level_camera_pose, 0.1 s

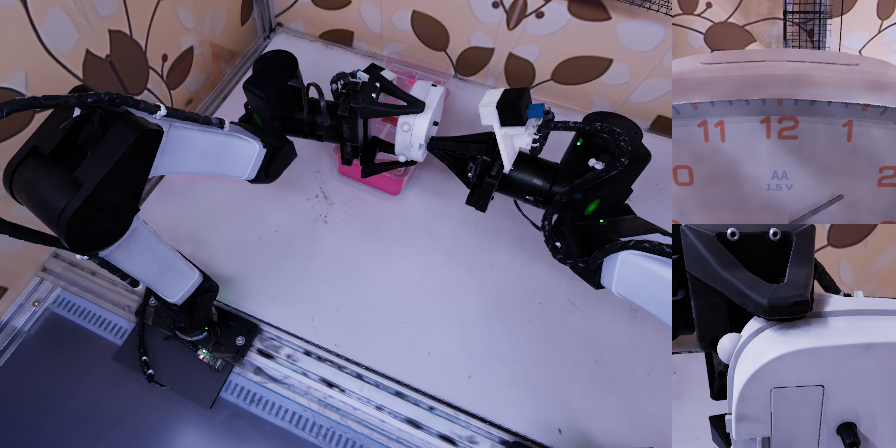R 132 432 374, -86 8 51, 51 -1 86, 0. L 95 429 392, 96 -6 -28, -6 -100 2, 92. Camera 701, 0 86 51, 100 1 0
R533608344414508551551499586000 L524607348596494472494400502092

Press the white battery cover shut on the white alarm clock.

R531607346415506552552499585000 L524607348596494472494400503051
